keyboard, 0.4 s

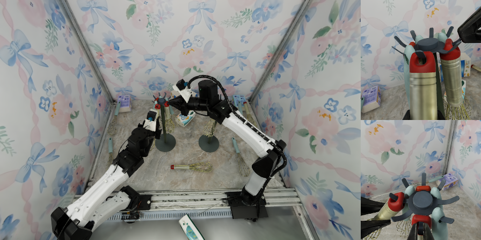R -28 507 481, -91 27 31, 33 4 94, 6. L -106 567 432, 18 10 98, 97 17 -19, 26. Camera 913, 2 80 60, 100 -3 0

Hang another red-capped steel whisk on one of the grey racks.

R> x6 L> d2 f6 w7 i6 l3 z14
